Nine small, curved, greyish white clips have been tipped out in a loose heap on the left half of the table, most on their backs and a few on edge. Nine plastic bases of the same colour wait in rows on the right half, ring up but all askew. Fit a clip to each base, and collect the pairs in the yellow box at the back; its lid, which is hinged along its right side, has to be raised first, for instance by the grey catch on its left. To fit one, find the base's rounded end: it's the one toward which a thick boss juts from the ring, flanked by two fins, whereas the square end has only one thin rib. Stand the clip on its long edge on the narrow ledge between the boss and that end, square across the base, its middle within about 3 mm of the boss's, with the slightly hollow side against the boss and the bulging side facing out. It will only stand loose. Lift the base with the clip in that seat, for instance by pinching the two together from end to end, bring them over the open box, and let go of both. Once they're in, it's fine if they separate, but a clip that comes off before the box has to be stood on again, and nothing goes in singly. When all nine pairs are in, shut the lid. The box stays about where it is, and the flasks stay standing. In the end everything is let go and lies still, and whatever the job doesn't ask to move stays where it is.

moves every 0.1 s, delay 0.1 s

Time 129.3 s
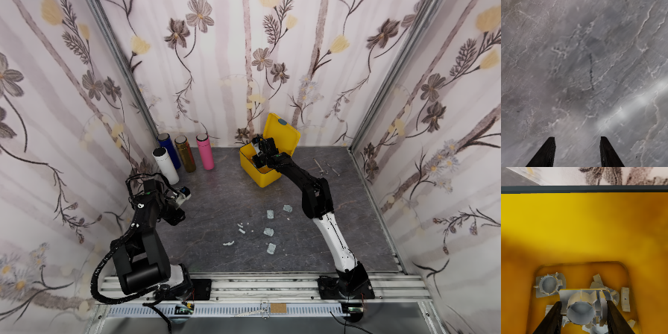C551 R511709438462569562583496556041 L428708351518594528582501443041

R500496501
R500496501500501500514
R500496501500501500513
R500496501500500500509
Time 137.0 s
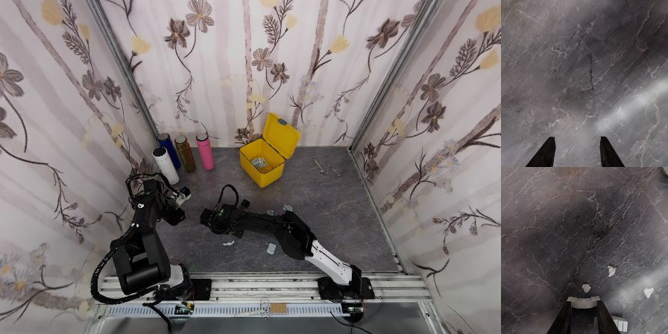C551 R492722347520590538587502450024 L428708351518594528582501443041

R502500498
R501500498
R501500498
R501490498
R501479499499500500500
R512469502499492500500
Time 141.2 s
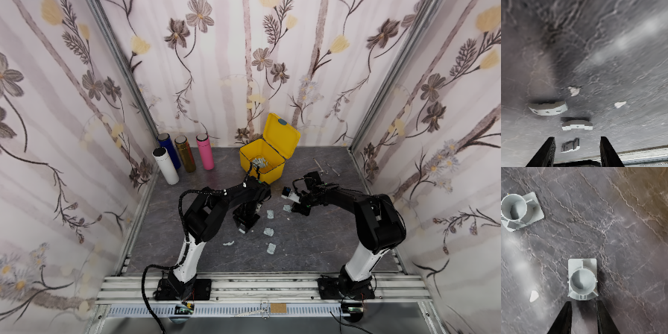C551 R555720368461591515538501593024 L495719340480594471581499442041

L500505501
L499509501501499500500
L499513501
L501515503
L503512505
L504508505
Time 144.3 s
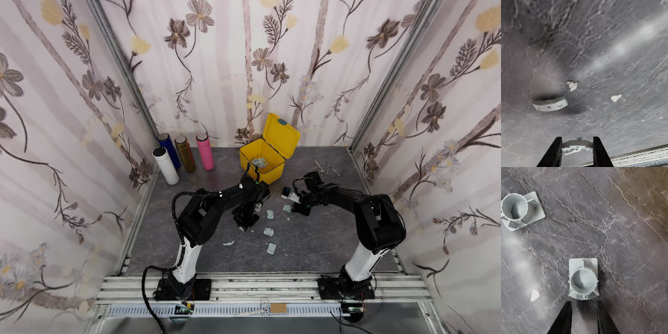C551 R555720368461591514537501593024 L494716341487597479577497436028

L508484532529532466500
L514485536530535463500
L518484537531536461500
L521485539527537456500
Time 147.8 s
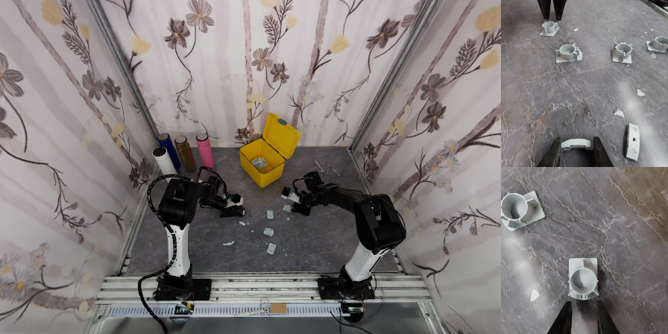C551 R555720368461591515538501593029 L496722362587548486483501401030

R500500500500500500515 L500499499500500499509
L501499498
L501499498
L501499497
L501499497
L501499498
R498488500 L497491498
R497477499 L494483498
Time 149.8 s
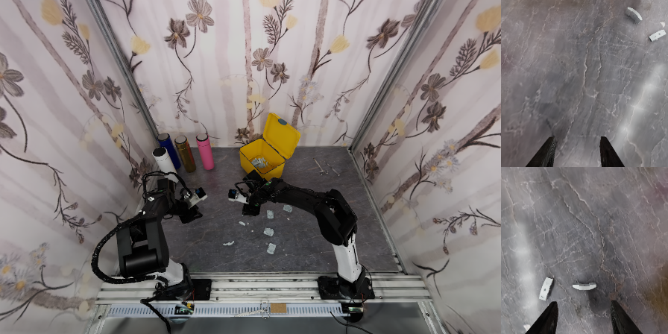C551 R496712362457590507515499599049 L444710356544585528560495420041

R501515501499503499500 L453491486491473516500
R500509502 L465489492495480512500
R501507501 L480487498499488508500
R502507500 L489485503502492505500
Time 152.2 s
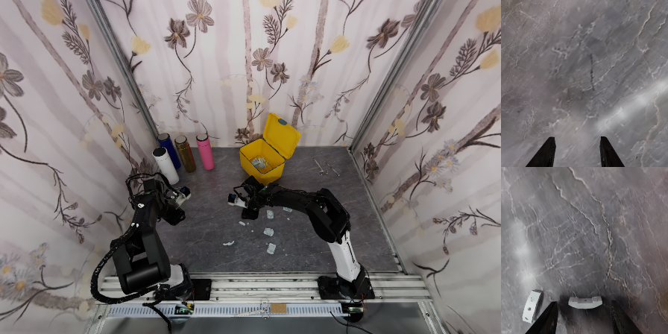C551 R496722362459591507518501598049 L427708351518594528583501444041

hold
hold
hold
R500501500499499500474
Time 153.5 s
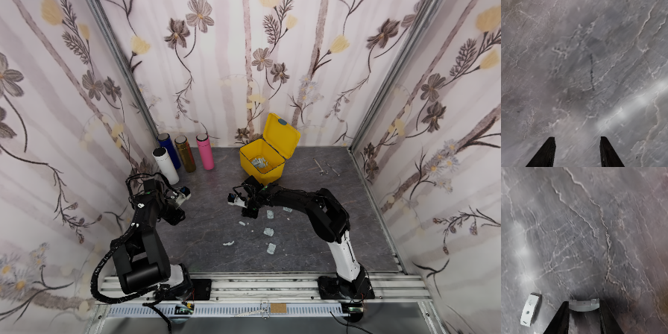C551 R495722363458590507518501598028 L427708351518594528583500444041

R517468500 L513501500497500502500
R531460501501503501500 L527502500494500504500
R558455502502505501500 L552504499487498508500
R577452501503507502500 L567505497482495512500
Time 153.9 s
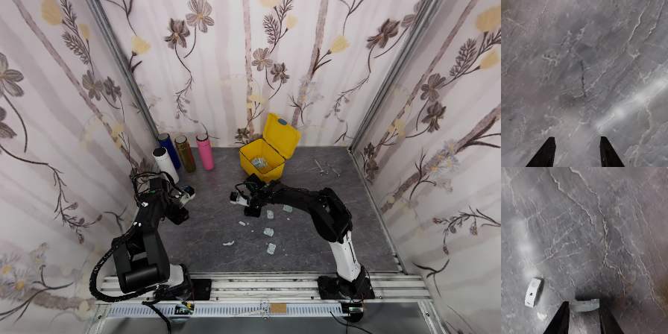C551 R501718363460592505520503598028 L434708352518595524581500441041

R588459500503507502500 L575506496478491516500
R589468499503506502500 L575508494476486519500
R587486496503505501500 L573508491475483521500
R586500495502504501500 L572508489475482522500
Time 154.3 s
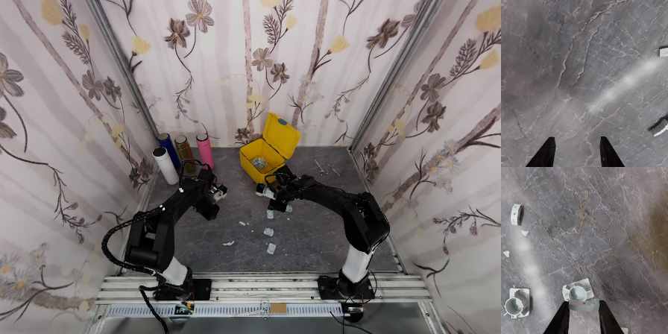C551 R530708365461591511532502595028 L464710353508600503577496437041

R577507494502502501500 L564506487476483522500
R567507496503501502500 L557504485477485521500
R545505498505499502500 L536506483481487519500
R527504499506497502500 L520509481484490516500
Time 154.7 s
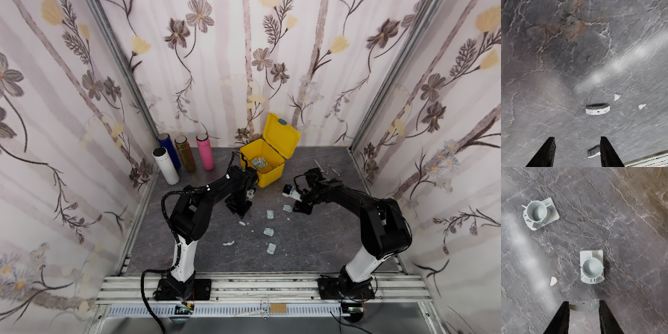C551 R558714365463592511541505591028 L493713354494598482583495444041

R505506502507496502500 L501513481488492513500
R491508504506495502500 L492516486492494510500
R486508505505496501500 L489511489495497507500
R484508504503497501500 L490506492497498506500
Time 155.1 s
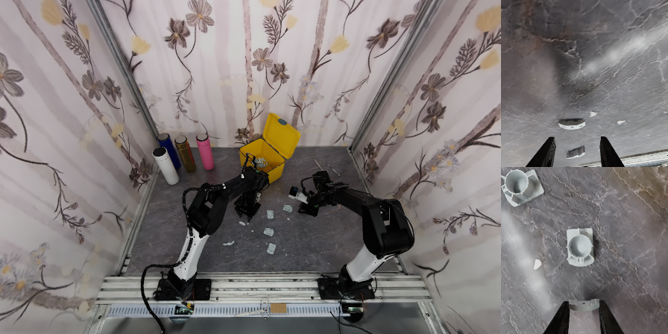C551 R562717365462591513540503592028 L498717352488595473586497450041

R484505503503498501500 L490505492497499505500
R486502504 L491505493497499505500
R487501504 L491505493497499505500
R488500504 L491505493497500505500
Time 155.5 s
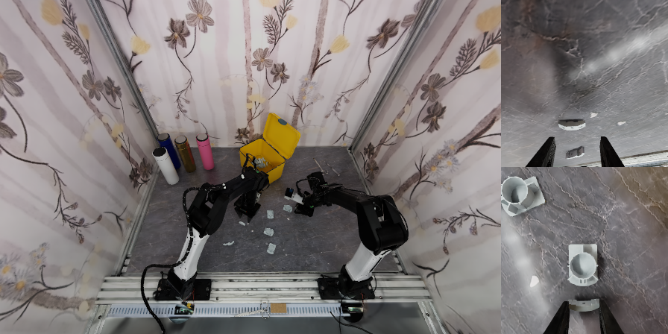C551 R558720367461591513536502593028 L498718352487595472587497451041

R491498504 L491504493497500505500
R494496504 L492503495498500504500
R496494504503502500500 L494501496498500503500
R497494504503502500500 L496499498
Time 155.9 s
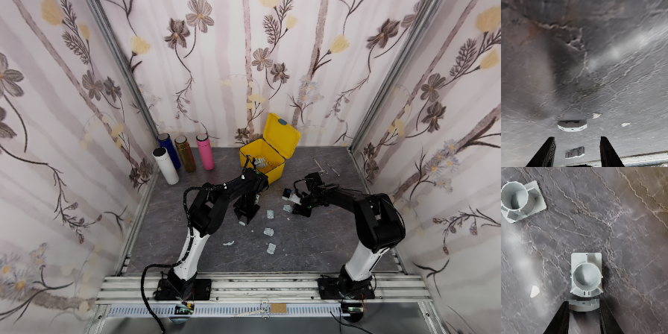C551 R556721367461591513536503593028 L496719350485594470587498451041

R497494504 L498499499
R497494503
R498495502
R499495502
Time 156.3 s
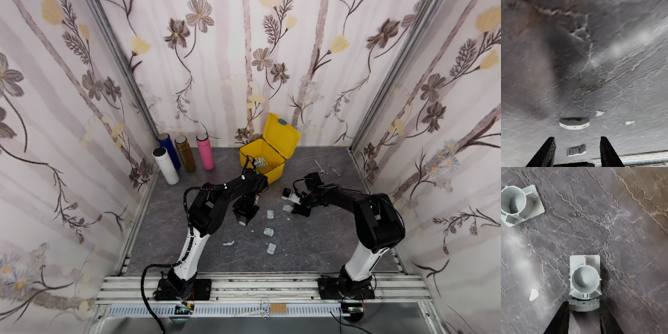C551 R555721367461591513537502593028 L495719349484594469587499451041

R500495502
R500495501
R500495501
R500497500
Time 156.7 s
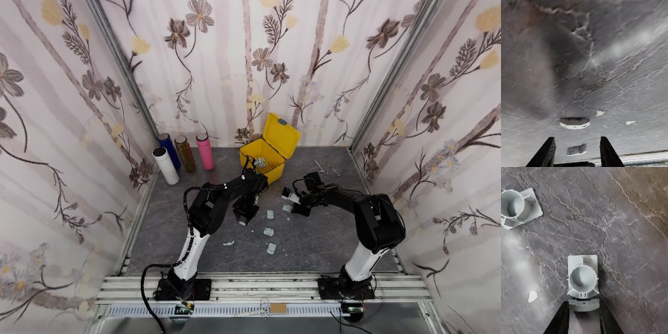C551 R555721368461591515538501592028 L495719349483594469587499451041

hold
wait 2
R498501500 L499505501
R497501501 L497511501
R496502501 L497515500
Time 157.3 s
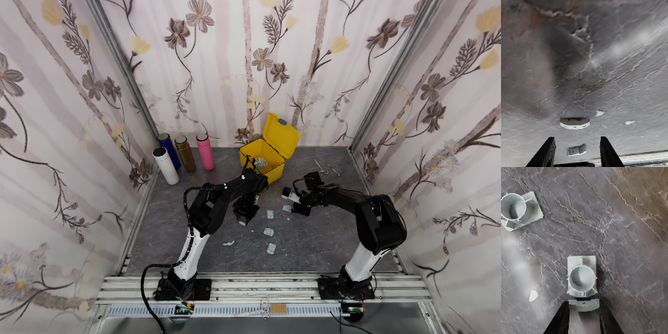C551 R555720368461591516538500593028 L495719349484594469587499451041

R496503502 L496519500501499500500
R496503503 L497515501
R497504503499500501500 L498511502
R498504503 L499506503
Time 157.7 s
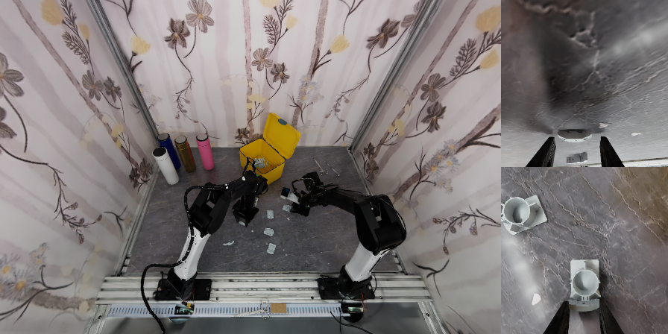C551 R554720368461591516537500593028 L495722349483593469587500451041

R498504503 L498506502
R499504502 L498505501
R499504502 L497505501
R499504502 L498504501
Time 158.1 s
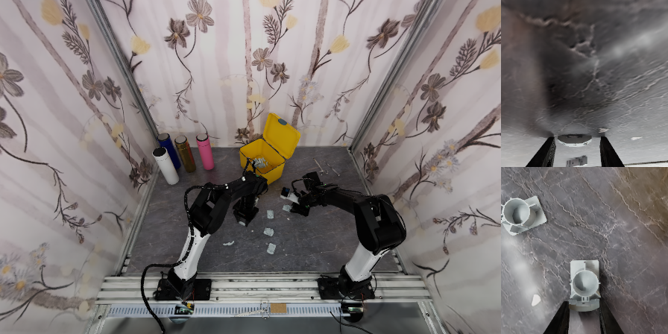C551 R554720368461591516537500593028 L495723349484594470587500451041

R499502502 L498502502
R499500502 L499501502
R499499501
hold
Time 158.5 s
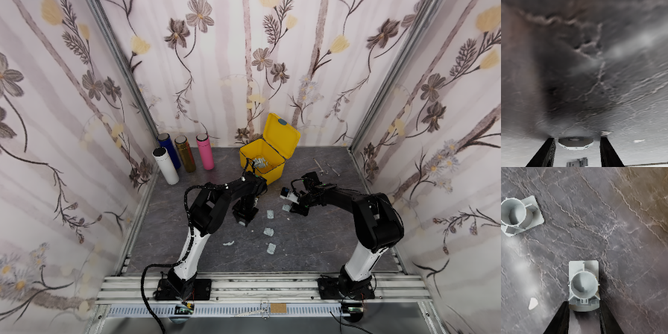C551 R553721368461591515537501593028 L495723349484594469588499452041

hold
hold
hold
R500501499500500500538
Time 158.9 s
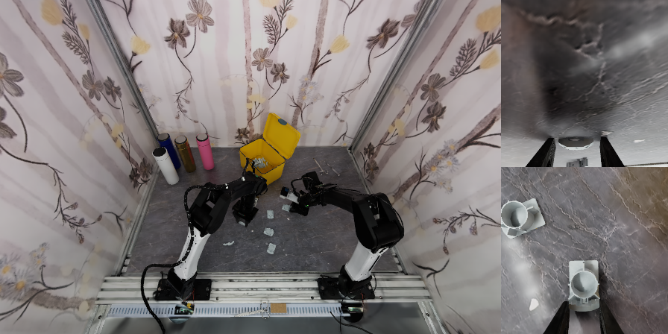C551 R553721368460590515537501593028 L495723349484594469588499452041

R500501499500500500538
R500501499500500500523
hold
hold
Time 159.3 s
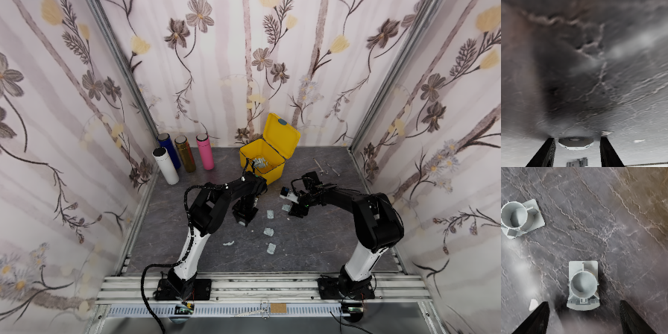C551 R553720369460590515537501593065 L495723349484594469588499452041

hold
R501501499
R501501498
R501492499
R500483499499500499500
R498480500498509498500
R496477502498518498500
R496481504496537497500
R496486505493552496500
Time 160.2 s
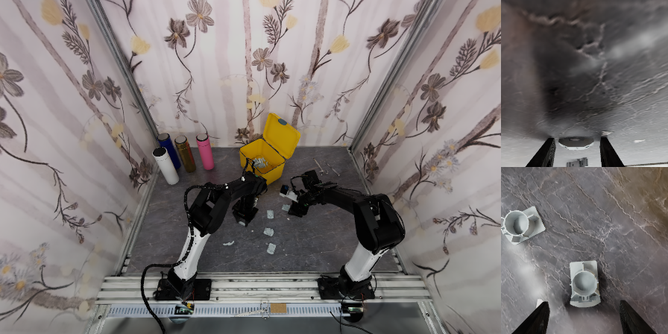C551 R552718368462591516546504589065 L495723349484594469588499452041

R498491506491566495500
R501493508490574494500
R503492511491578494500
R505493512491579493500
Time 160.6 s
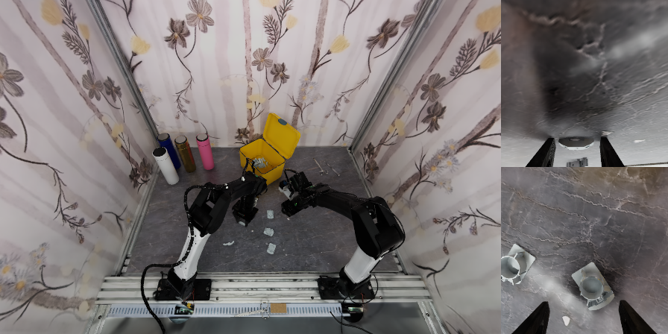C551 R548717367475595521581508558065 L495723349484594469588499452041

R509499507491572493500
R512501501491564492500
R514500498493549492500
R513498498495537493500
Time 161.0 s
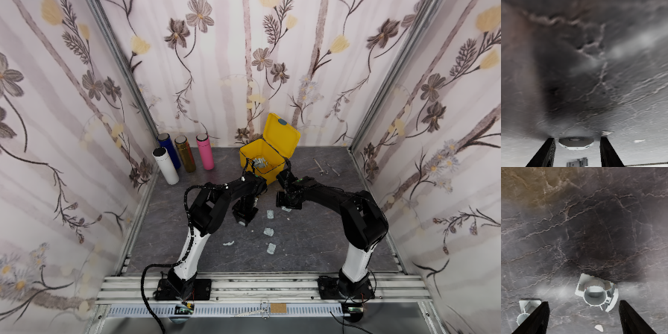C551 R546716370495598521599508488065 L495723349484594469588499452041

R512497498498523493500
R511497498499514494500
R509496499501507494500
R507496501501504495500
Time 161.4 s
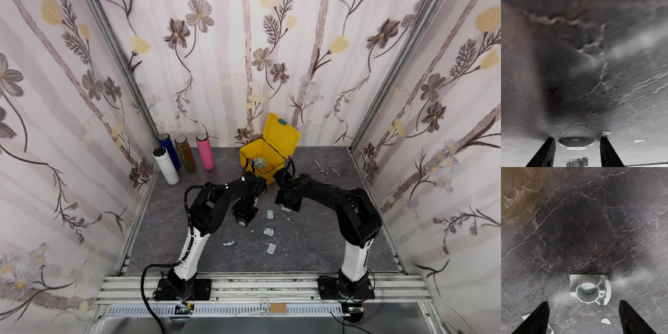C551 R547717369501599517594505465065 L495723349484594469588499452041

R506496502502502495500
R506496502502501495500
R505496502502500495500
R503497501501500497500
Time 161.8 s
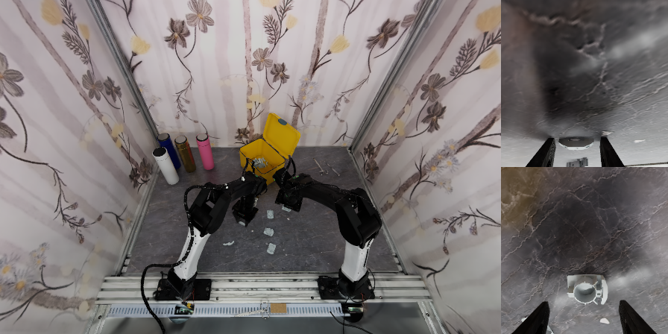C551 R548716369504598518593503463065 L495723349484594469588499452041

R502498501
hold
hold
hold
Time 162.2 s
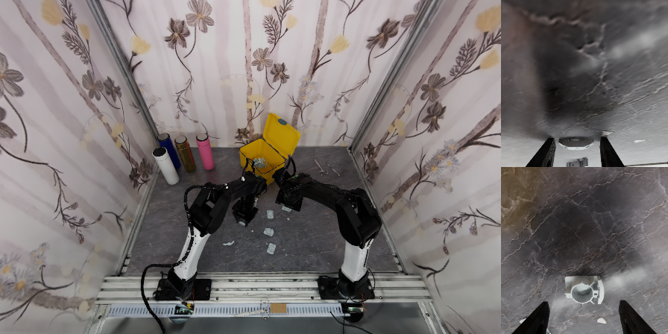C551 R548715370506598519593501463065 L495723349484594469588499452041

hold
R500505501
R500509501
R501514501
R501517500
R502518500
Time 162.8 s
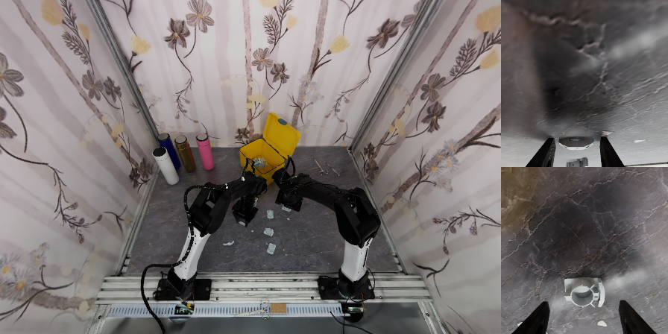C551 R548717370507598519593501463065 L495723349484594469588499452041

R502519498
R501514499
R501510499
R501507499
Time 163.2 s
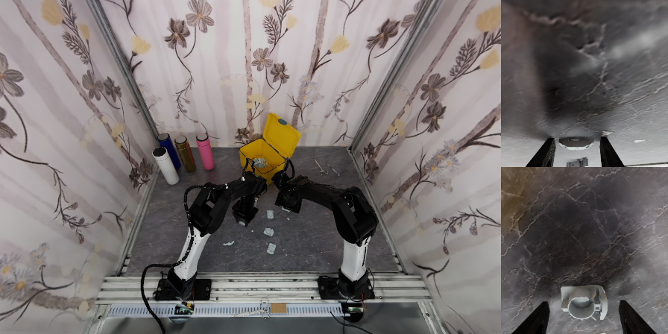C551 R548720370507598518593501463065 L495723349484594469588499452041

R502506499
R502506498
R502506497
R501505497
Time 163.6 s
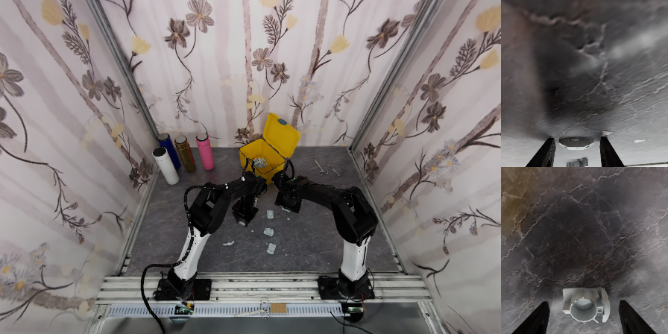C551 R548721370506598519593501463065 L495723349484594469588499452041

R501503498
hold
hold
hold
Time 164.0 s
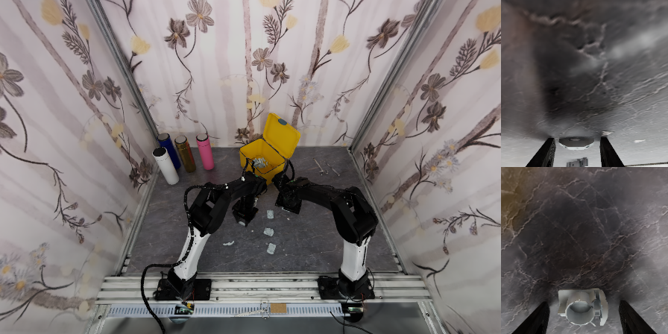C551 R549722370507598519593501463065 L495723349484594469588499452041

hold
R500500499499499501470 L500501501501501500482
R500500499499499500470 L500501501501501500482
R500500500499500500483 L500501501501501500490
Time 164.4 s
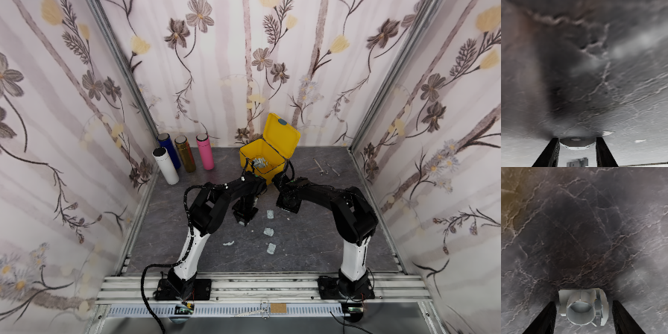C551 R548722369506598519593501463047 L494723349484594469588499452031

R500500500500500500495
R500500500500500500495
R500500500500500500495
R500500500500500500505 L501501500501501500506
hold
R501490500 L501491499
R501480500 L501482498499501500500
R500466508503496500500 L502473500505497499500
R498453518507491501500 L503465501510494498500
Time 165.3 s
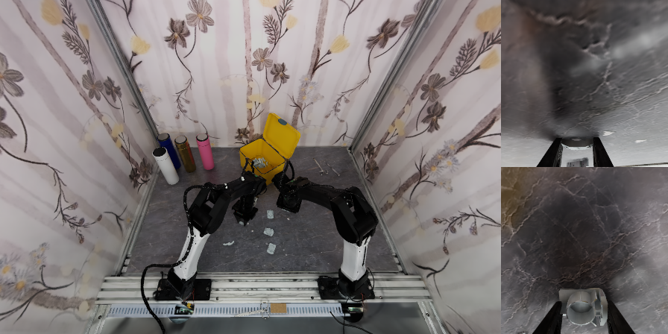C551 R549721369507598517593500464041 L494723349484594470588500452028

R495440537515478502500 L505464504522485494500
R492432551521468504500 L506467506532478491500
R490429561526460503500 L509473510538473489500
R487428567529455504500 L514478519542470488500
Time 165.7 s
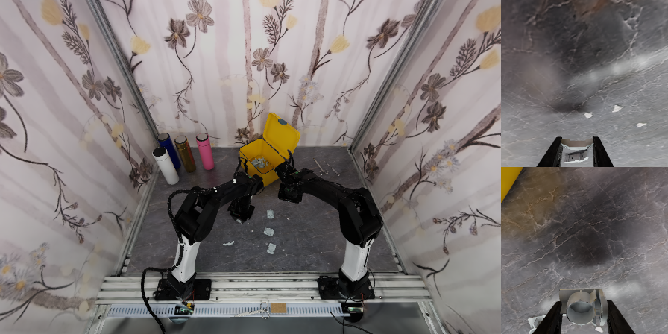C551 R548709378501596527598504482041 L491717349489598486594506467028

R484427568531452503500 L519481524545469488500
R482425569532451504500 L518482526546468488500
R468431571530454505500 L518484528548468494500
R454443572527457506500 L517484530549468499500
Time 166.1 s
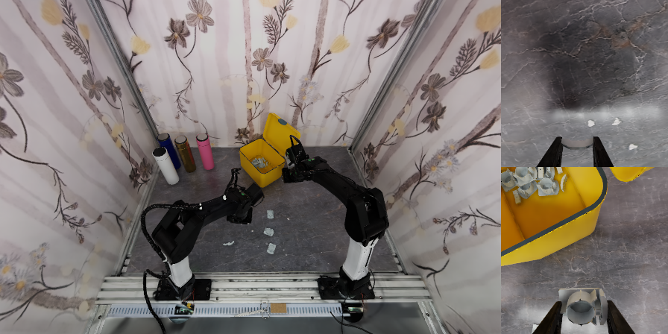C551 R547695395485589543598507520041 L491716351493598518599508493028

R436465568522462506500 L515486529549468504500
R428481559516466506500 L510489527549467507500
R435496546512474506500 L503494523546466509500
R442505535509480506500 L502490521546468509500
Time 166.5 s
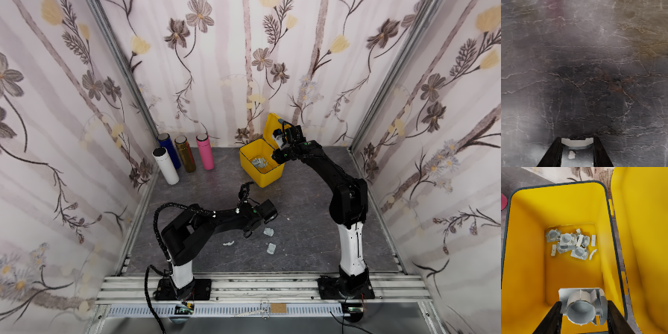C551 R535683420463577552584504553041 L495716357478582554596510525028

R458521521505487504500 L504490519539475506500
R467531519504493503500 L502495513532481505500
R474536517504496503500 L499499506521489504500
R474533520505497504500 L500501502513495503500
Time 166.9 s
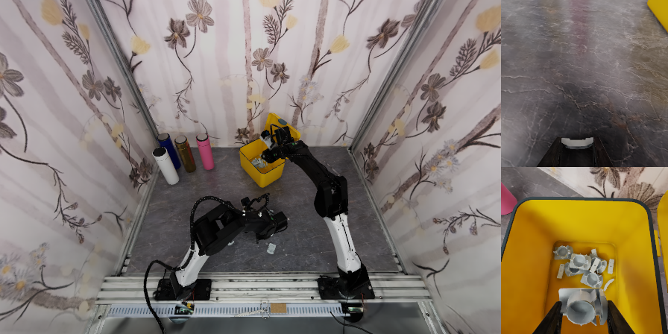C551 R521695429454575548575504565041 L495722363452555569583503556028

R476519519507498504500 L503498500507499502500
R478507517508498505500 L505502498503501501500
R482491513508498505500 L506502497
R484480512509499505500 L507502497
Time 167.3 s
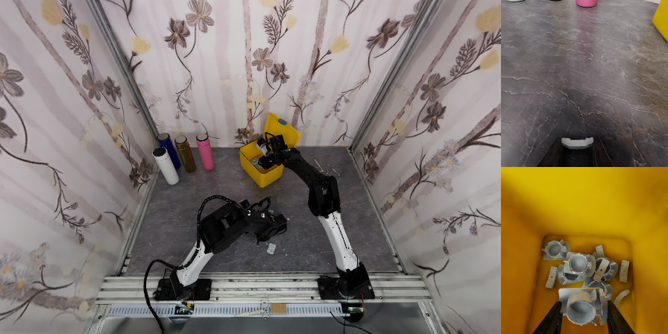C551 R518709432455577546575505566041 L494722364448548571581499559028

R486478511508499505500 L506502496
R487481509507499504500 L506502496
R488484507506499504500 L506502495
R488487506505499504500 L506502495
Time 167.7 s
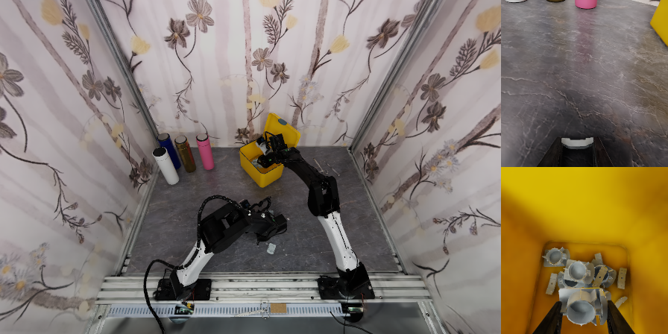C551 R517707433453574548575504566041 L494722365449547572581498559028

R490490504504499503500 L506502495
R492493503503499503500 L505502496
R496495502 L503502497
R499498501 L502502498
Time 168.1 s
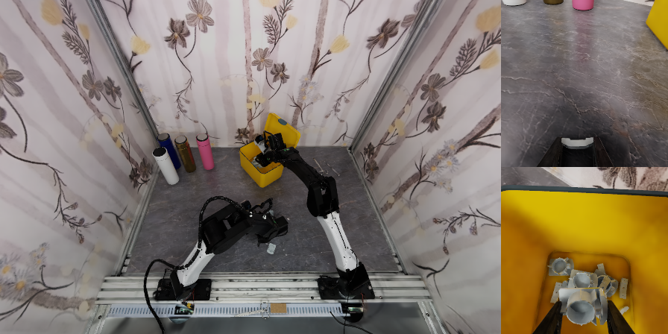C551 R514704435451571551574503568041 L495722364449546573582499558028

L501502499
L501502499
R502501500
R502502499
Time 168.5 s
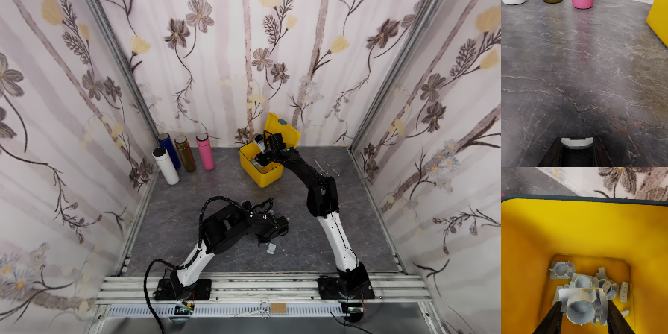C551 R514703435450570551573503568041 L495722364449547572582500558028

R502502499
R501502499
R501502499
R501502499
R501502499
R500502499499500499514 L500501500500500500514
R501502499499500499513 L500501500500500500513
R501502499499500499509 L499501500500500500509
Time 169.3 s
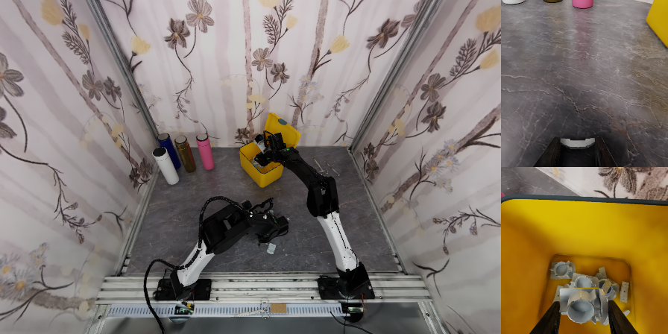C551 R514703435450570551573503568049 L496722364449547572582499558036

R501502499 L498501500
L498501500
L498501500
R506489498 L498501500
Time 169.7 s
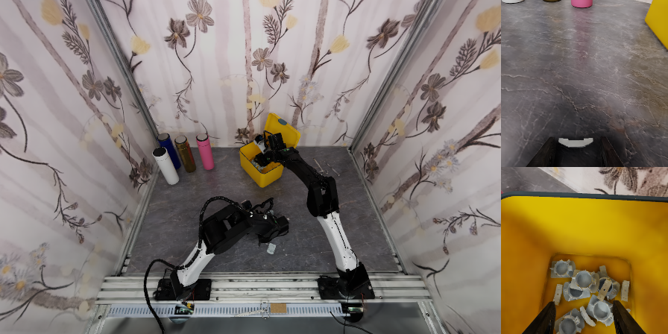C551 R514704435450571550573504568053 L496722364450547572582499558041

R510477496501500501500 L498501500
R514459491 L500493497
R518441485 L502485493
R522423481503501501500 L495478492497503501500
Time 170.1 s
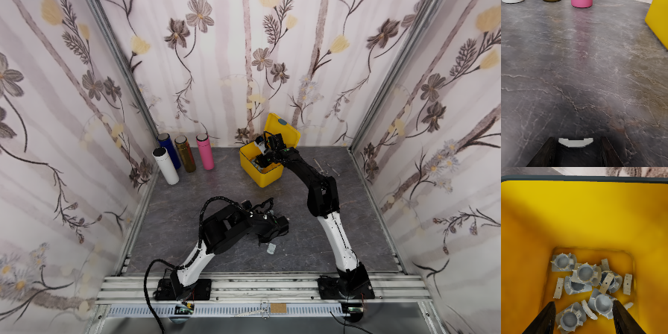C551 R515705433451573548573505568053 L496722364450547572582499558041

R521413478505500501500 L489472492495506500500
R504429458502501498500 L466469493489517500500
R489451438498501495500 L451467497485527499500
R477474421493503492500 L437467502481537498500
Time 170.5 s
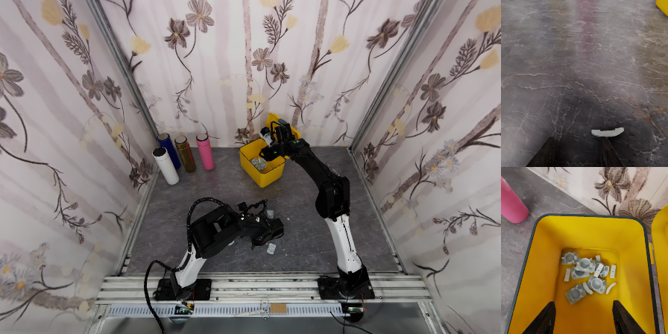C551 R520686428451572550574504567053 L491722358452554570585506553041

R466485413491504491500 L440468510481544496500
R468504418492506492500 L443470511480551496500
R478520426493508492500 L438473507478557498500
R485534434494510492500 L431474502476562499500
